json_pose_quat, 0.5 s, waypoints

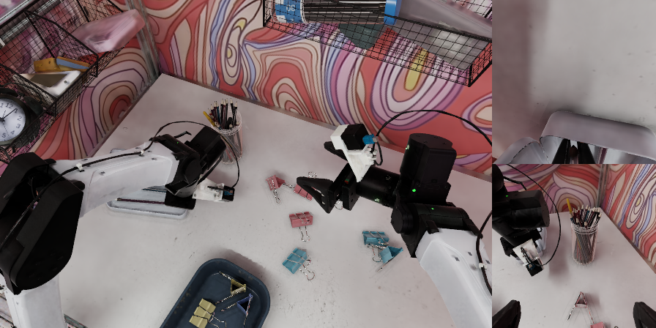R 476 -8 215, 22 92 -32, 97 -24 -2, 93. L 389 274 28, 14 29 -95, -94 -27 -22, 5. Camera 135 -10 722, 48 21 -85, 40 -92 0
{"right": {"position": [0.476, -0.008, 0.215], "rotation": [0.366, -0.643, -0.497, -0.453], "gripper": 0.093}, "left": {"position": [0.389, 0.274, 0.028], "rotation": [0.162, -0.795, 0.583, 0.032], "gripper": 0.005}}

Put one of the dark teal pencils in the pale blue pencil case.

{"right": {"position": [0.476, -0.008, 0.216], "gripper": 0.094}, "left": {"position": [0.385, 0.274, 0.026], "rotation": [0.157, -0.796, 0.584, 0.032], "gripper": 0.000}}
